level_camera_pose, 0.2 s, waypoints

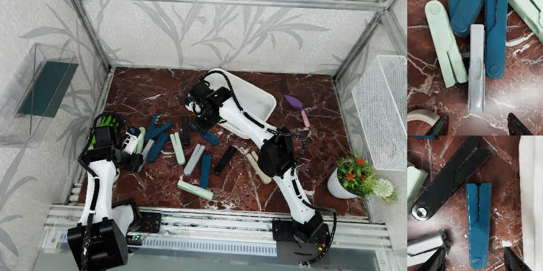R 11 859 509, -17 97 18, 68 -1 73, 56. L -255 854 360, 16 91 39, 93 -1 -37, 60. Camera 950, 1 88 47, 100 -1 0
R503715377483597518568499573056 L436713340516591539593499463060

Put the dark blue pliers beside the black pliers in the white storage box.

R502715378480596519568499573056 L436713340516591539593499462059
